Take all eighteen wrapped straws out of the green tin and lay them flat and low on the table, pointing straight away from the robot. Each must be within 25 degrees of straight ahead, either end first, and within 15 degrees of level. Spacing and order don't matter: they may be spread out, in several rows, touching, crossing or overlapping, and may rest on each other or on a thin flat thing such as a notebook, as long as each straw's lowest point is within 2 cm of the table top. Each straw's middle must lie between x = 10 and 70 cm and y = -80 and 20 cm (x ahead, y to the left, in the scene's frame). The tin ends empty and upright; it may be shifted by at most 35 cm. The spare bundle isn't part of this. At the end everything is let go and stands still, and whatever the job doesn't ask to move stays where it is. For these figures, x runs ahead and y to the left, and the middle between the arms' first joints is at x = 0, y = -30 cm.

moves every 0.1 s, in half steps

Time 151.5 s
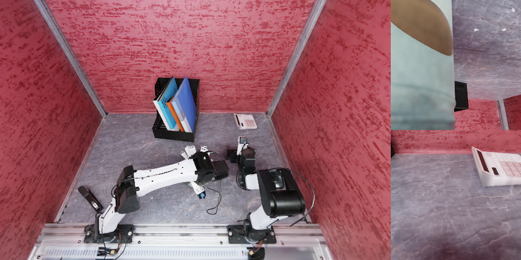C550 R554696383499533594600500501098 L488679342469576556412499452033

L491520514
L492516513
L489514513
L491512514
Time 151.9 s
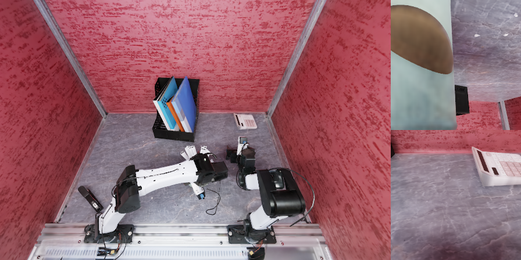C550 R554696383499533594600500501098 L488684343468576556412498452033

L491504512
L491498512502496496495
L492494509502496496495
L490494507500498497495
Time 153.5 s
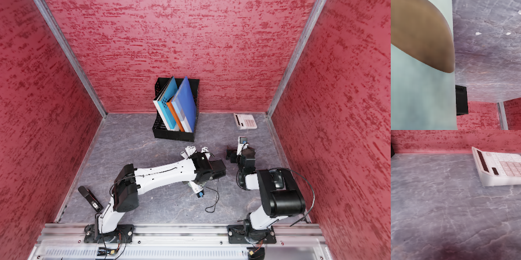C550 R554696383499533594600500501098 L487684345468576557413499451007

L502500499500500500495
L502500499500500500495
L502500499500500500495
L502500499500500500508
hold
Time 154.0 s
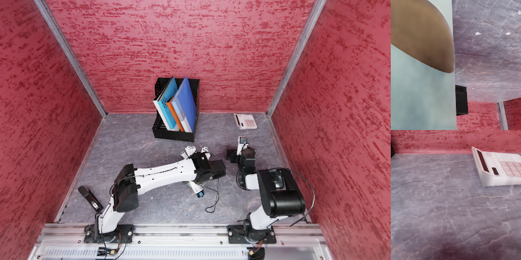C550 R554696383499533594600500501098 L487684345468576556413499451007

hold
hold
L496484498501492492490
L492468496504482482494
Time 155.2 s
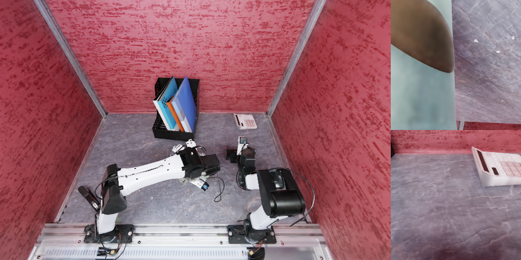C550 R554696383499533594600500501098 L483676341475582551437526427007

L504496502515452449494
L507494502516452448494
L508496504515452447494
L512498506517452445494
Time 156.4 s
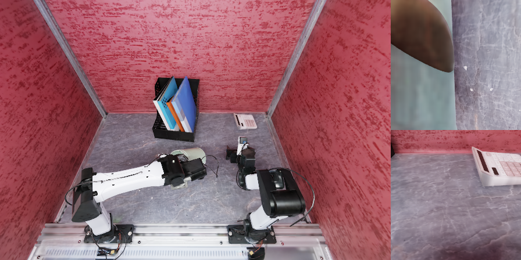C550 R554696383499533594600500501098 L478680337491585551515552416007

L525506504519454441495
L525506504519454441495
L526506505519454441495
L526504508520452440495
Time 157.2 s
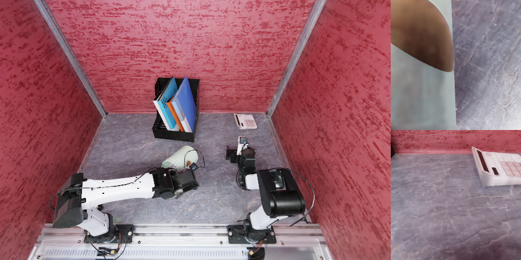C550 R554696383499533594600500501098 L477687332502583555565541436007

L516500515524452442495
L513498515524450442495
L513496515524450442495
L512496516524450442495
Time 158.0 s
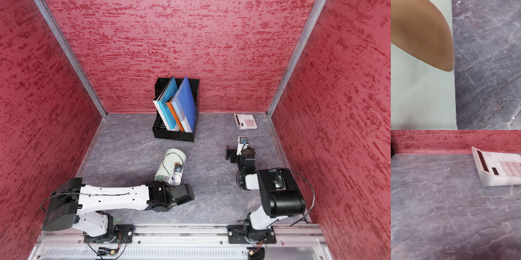C550 R554696383499533594600500501098 L475694329509575565597508476007

L499492516524452445495
L496492515525452447495
L500494510540466456495
L502498503553478468495
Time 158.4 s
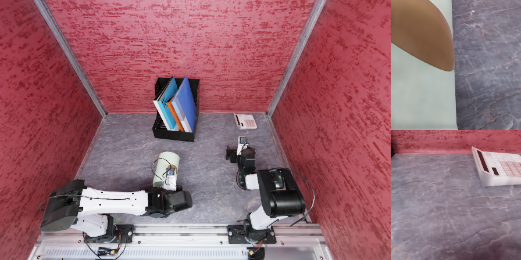C550 R554696383499533594600500501098 L474696328510570571599492493007

L504498502561486478495
L508494507561488482495
L506490515549488486495
L501488514546490488495
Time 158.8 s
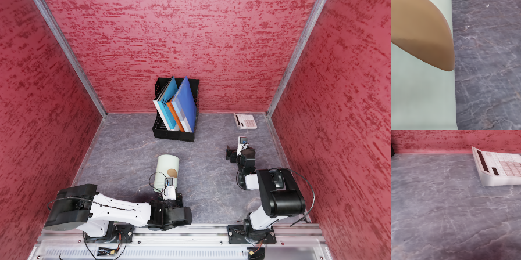C550 R554696383499533594600500501098 L475699326513553584599487493007

L498488511544490490495
L498492507542492494495
L495498504542492496495
L492496503544492495495
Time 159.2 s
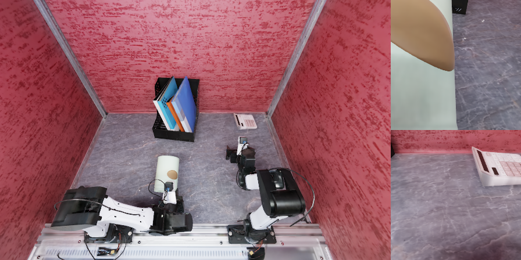C550 R554696383499533594600500501098 L476700325514542590599486491007

L491494504541492495495
L490490507534494495495
L492484509525494494495
L492482509522494496495
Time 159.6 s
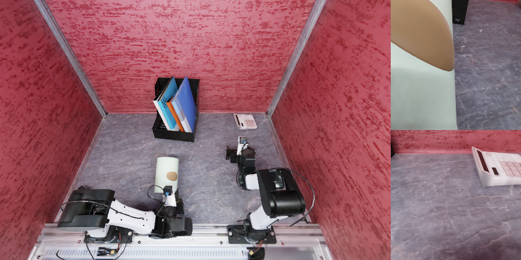C550 R554696383499533594600500501098 L476701325514534593598484491007

L490486507520494500495
L490488507518494501495
L489492506515496504495
L491494504511496504495
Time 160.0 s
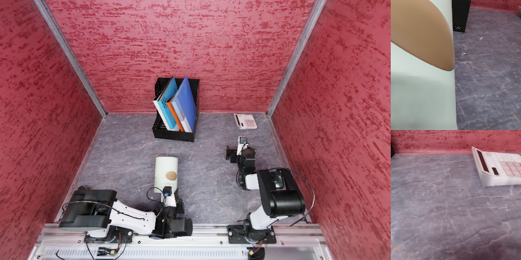C550 R554696383499533594600500501098 L475700326513529595598484492007

L492494503508498504495
L497496502
hold
hold
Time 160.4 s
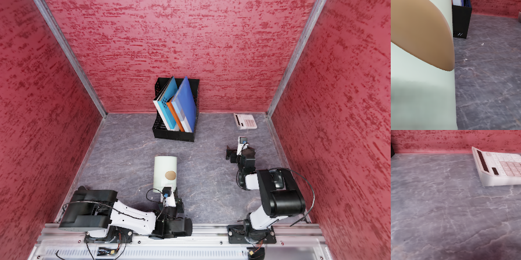C550 R554696383499533594600500501098 L475699326512526596599485492007

hold
hold
hold
L501504514
L500504530500500500495
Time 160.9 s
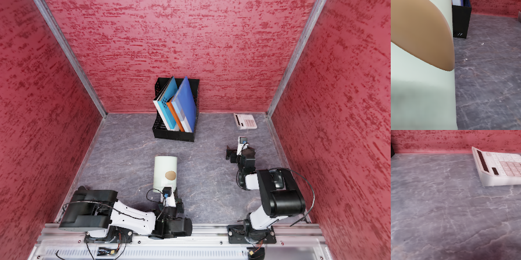C550 R554696383499533594600500501098 L474699326512526596599487491007

L502504550
L508502568502500496495
L517500577502504493495
L528500579501508492495
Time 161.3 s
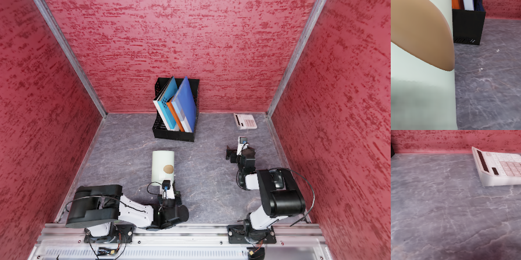C550 R554696383499533594600500501098 L471701337506523597600491496007

L534496579502512489495
L539490580501514484495
L538490582501514484495
L538490582501516484495
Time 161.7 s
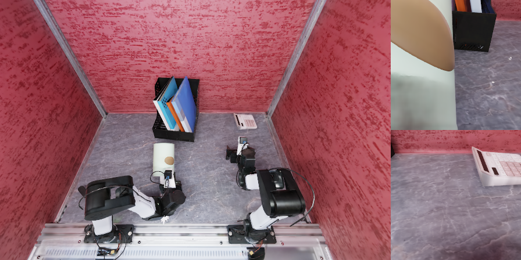C550 R554696383499533594600500501098 L470704349504523597600493497007

L540486558503516483495
L546478553504518482495
L548474552503516480495
L545474554503516480495
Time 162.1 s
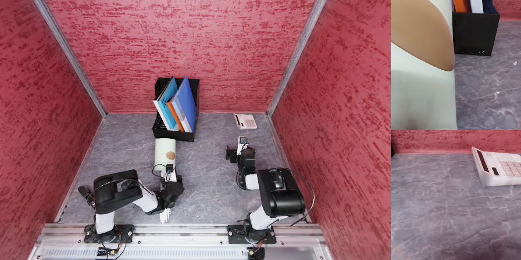C550 R554696383499533594600500501098 L471705357505523597600494496007

L539478543503514480495
L538480534503514483495
L538480532503514483495
L538478534503514483495
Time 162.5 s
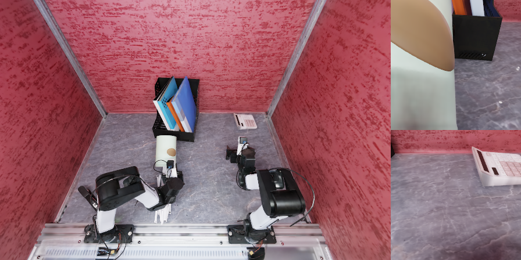C550 R554696383499533594600500501098 L471705361506523597600494496007

L533478535503512480495
L534480532503512483495
L534478529504512482495
L535476531504514482495
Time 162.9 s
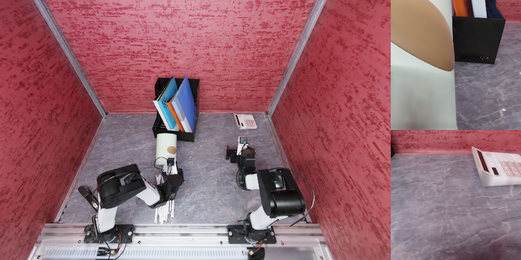C550 R554696383499533594600500501098 L472705365505524597600494496007

L533476528504514482495
L534476522504512482495
L535476517504512482495
L535476514504512482495
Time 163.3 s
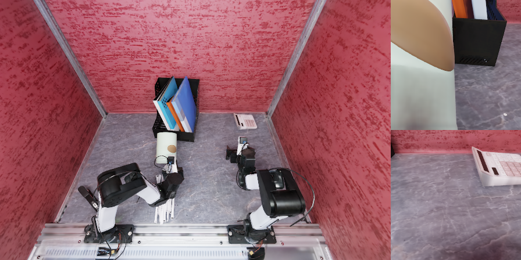C550 R554696383499533594600500501098 L472705366506524597600494496007

L532478513504512482495
L532478513504512482495
L528480511504512485495
L520486507502508489495
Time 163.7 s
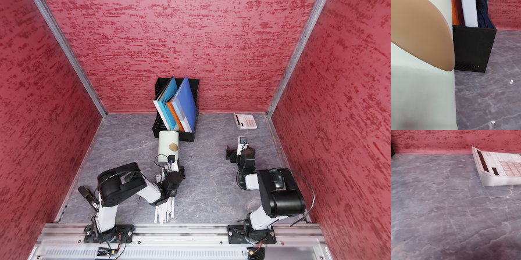C550 R554696383499533594600500501098 L475703367510522597599488492007

L512492503500506493495
L506496501
hold
hold
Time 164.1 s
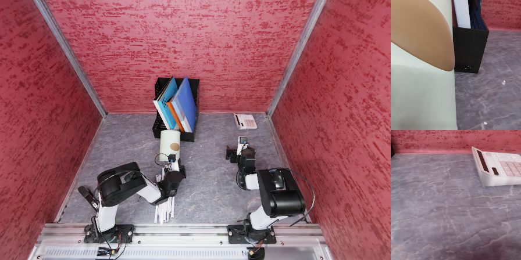C550 R554696383499533594600500501098 L476703368513522597599487490007

hold
hold
hold
hold
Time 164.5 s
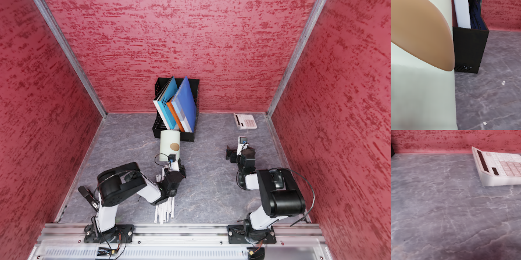C550 R554696383499533594600500501098 L476703368513522597598486490007

hold
hold
hold
L502474486492508496495
L508452474482516489495
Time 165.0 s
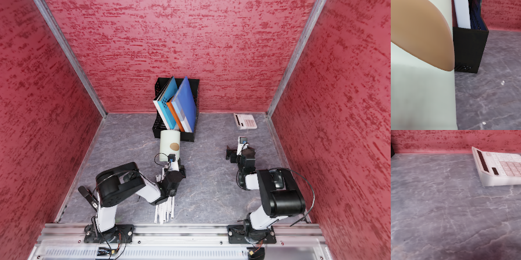C550 R554696383499533594600500501098 L476701367515523596598484489007

L513440468473524483495
L517452465464528482495
L518486464453530487495
L521506465444532492495
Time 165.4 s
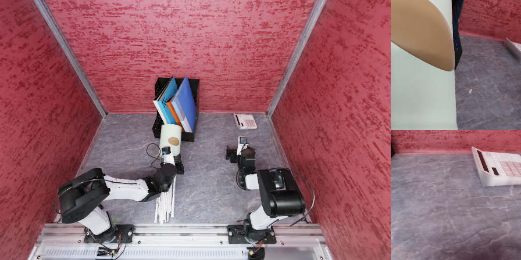C550 R554696383499533594600500501098 L478686364529531591593468481007

L531500465443530490495
L535488464442526486495
L537484463442522486495
L535484464439520485495
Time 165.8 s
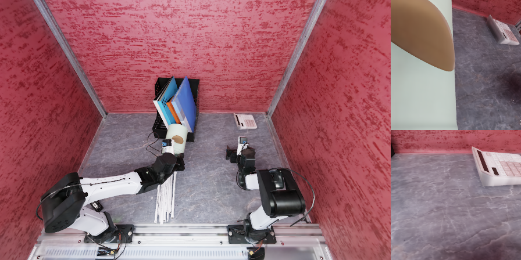C550 R554696383499533594600500501098 L482681361541545579587456480007

L533486463438516486495
L530486463438512486495
L532484462438508486495
L533488463436506487495
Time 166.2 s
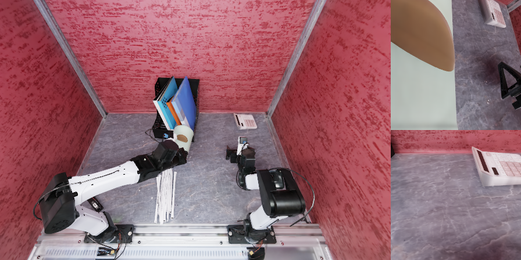C550 R554696383499533594600500501098 L488673358552560561580441490007

L532496466436502490495
L532510469434500494495
L529518466433498497495
L528518467433496497495
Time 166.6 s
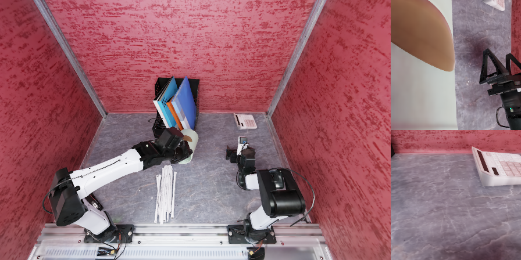C550 R554696383499533594600500501098 L494668357556571543576435508007

L526516468433494497495
L526516471433492497495
L526518471434490499495
L525522469433488500495
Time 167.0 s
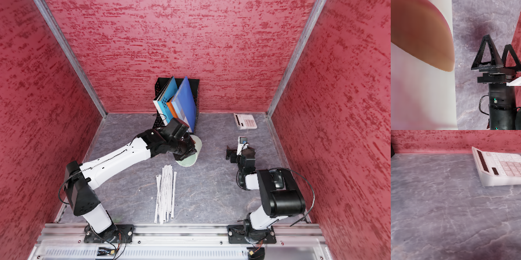C550 R554696383499533594600500501098 L499666356558577526572437529007

L523524468432486503495
L522526469432486503495
L520528470432484505495
L518532467432484505495
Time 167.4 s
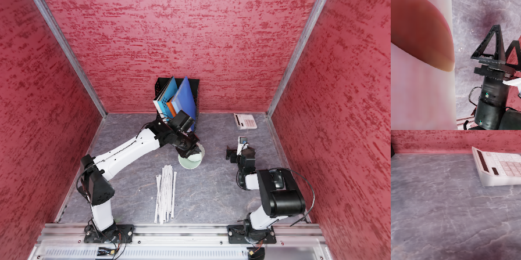C550 R554696383499533594600500501098 L503665355558581510567446551007

L516534468432484508495
L514538465430482509495
L513538468430482509495
L511540464428482511495
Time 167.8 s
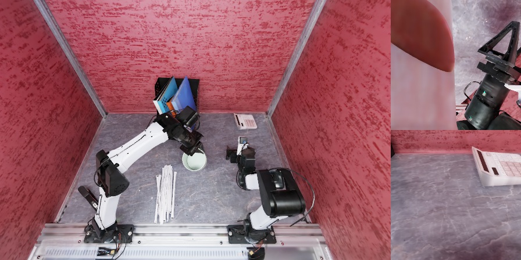C550 R554696383499533594600500501098 L507666355557582497563459566007

L511542464428480511495
L510544463427480512495
L512550462428480513495
L514556462431482514495
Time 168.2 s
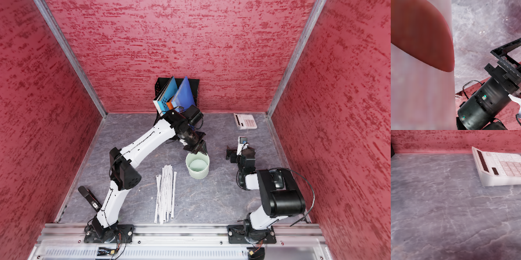C550 R554696383499533594600500501098 L511670354557580481555481581007

L509562461445488513495
L503562463458492511495
L498554467469496508495
L499544471476498505495
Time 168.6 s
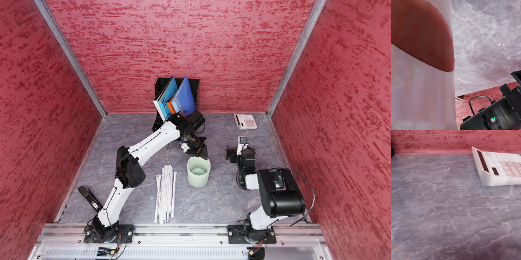C550 R554696383499533594600500501098 L511679353554579472551495586007

L502528476481500501495
L502518476484500499495
L501510474484500499495
L498512474484500499495
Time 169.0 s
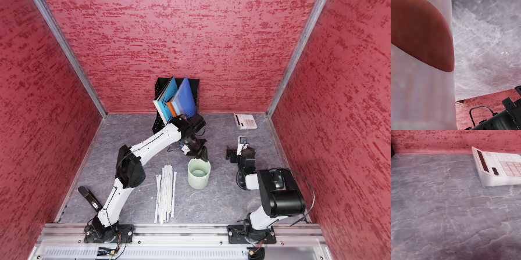C550 R554696383499533594600500501098 L512683353554579471551496586007

L498506474486502498495
L498510474487502499495
L497510475488502501495
L495510476487502502495
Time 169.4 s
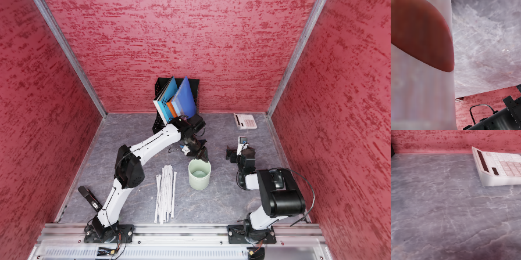C550 R554696383499533594600500501098 L512683352556578470551496586007

L493510478488502504495
L493508478488502504495
L493508478488502504495
L493510478488502504495
L493508478488502504495
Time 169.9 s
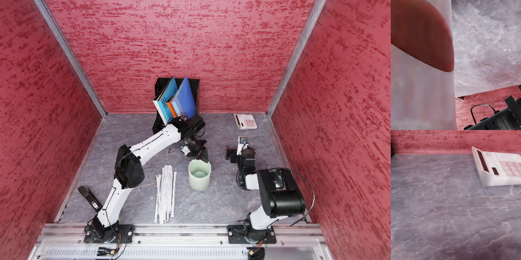C550 R554696383499533594600500501098 L512684352556577469551497586006

L494508482491502504495
L494506485494502505495
L496504488495500504495
L498502494
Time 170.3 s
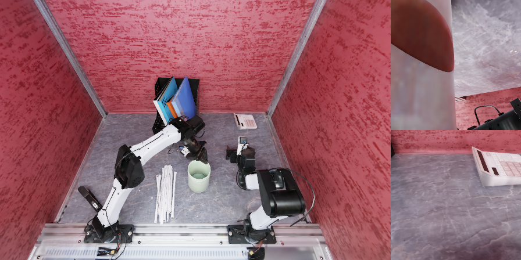C550 R554696383499533594600500501098 L512684351555577467551500586006

L498502497
hold
hold
L499502498498500501529
L499502498498500501529
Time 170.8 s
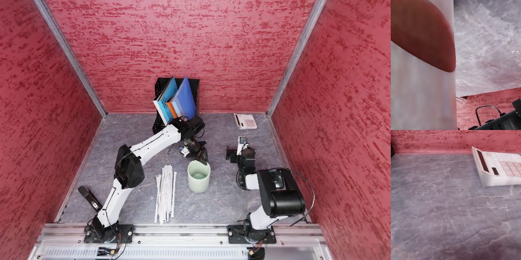C550 R554696383499533594600500501098 L511684350555577466551501586024

L500500500500500500520
L502500503
L498468507
L494434509
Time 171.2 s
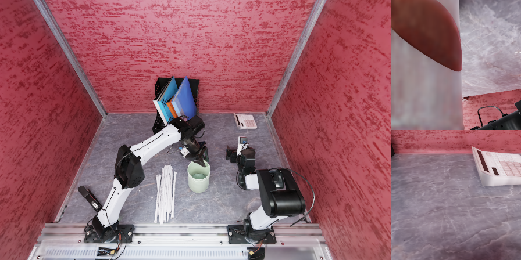C550 R554696383499533594600500501098 L511682350554577466551502586034

L485406516508500494508
L473410520510500493508
L449436522508500494527
L441440531511502492523
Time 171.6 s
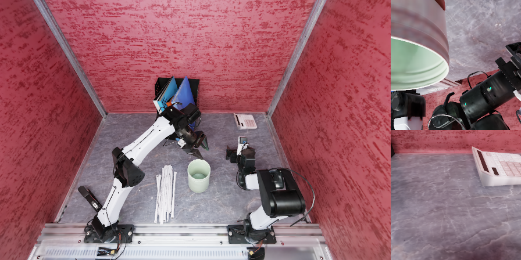C550 R554696383499533594600500501098 L507667353559576471550494587058

L458460524510502493512
L478462511511504492500
L494472499508506494500
L500478497508506494500
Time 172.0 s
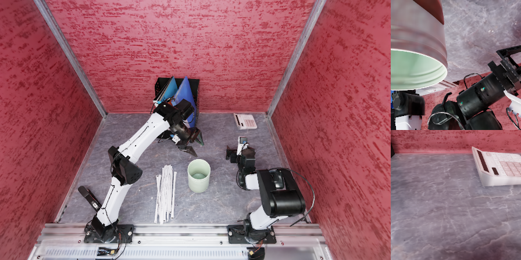C550 R554696383499533594600500501098 L503664356559576473549492587064

L502478499507506492500
L503488500505504494500
L502488499504504495500
L502490499
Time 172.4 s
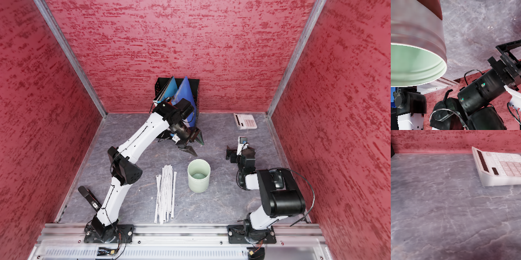C550 R554696383499533594600500501098 L503663356560575473550491586064

L503490500
L501490502
L501492502
hold
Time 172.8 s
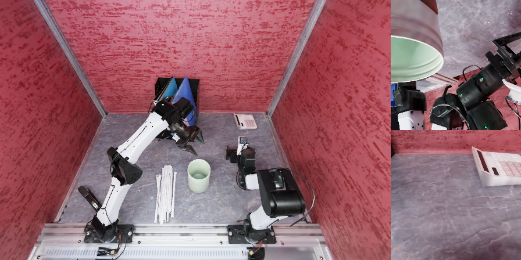C550 R554696383499533594600500501098 L503661356561575474551488585064

L499506498
L500506500
L500506500
L500506500
L500506500
L500504500
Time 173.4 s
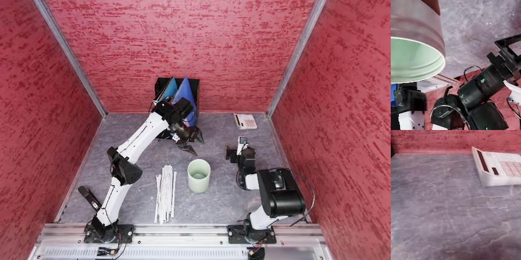C550 R554696383499533594600500501098 L503662355561575473551489586064

hold
hold
hold
hold
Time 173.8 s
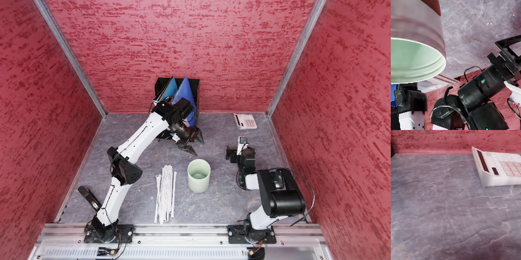C550 R554696383499533594600500501098 L503662355561575473551489586064

done
